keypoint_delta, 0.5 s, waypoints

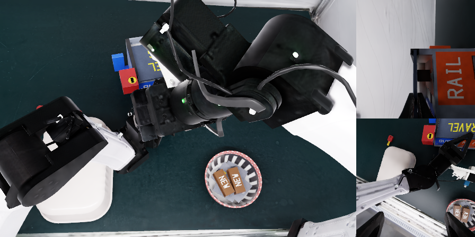R 13 414 207, -36 90 25, 88 24 40, 80. L 51 596 411, 35 -1 94, 0 100 1, 4. Camera 714, 8 90 44, 100 -9 0

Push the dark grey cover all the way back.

R500500500500500500500500500 L494499520501497498501506499
